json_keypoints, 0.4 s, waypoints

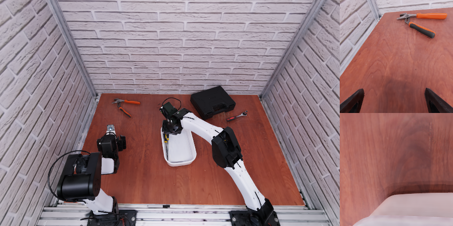R 437 69 30, 30 22 -93, 0 -97 -23, 23. L 371 373 55, 83 30 -47, 24 -95 -19, 85. Camera -118 66 886, 63 0 -78, 0 -100 1
{"right": {"points": [401.8, 42.9, 141.3, 437.3, 89.9, 34.6, 437.4, 48.4, 24.8]}, "left": {"points": [271.7, 336.8, 112.2, 383.5, 323.1, 45.2, 358.3, 423.3, 65.4]}}

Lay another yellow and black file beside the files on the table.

{"right": {"points": [401.3, 41.7, 133.0, 434.2, 90.0, 26.0, 434.9, 47.6, 15.9]}, "left": {"points": [271.7, 336.9, 112.4, 383.6, 323.3, 45.5, 358.3, 423.5, 65.6]}}
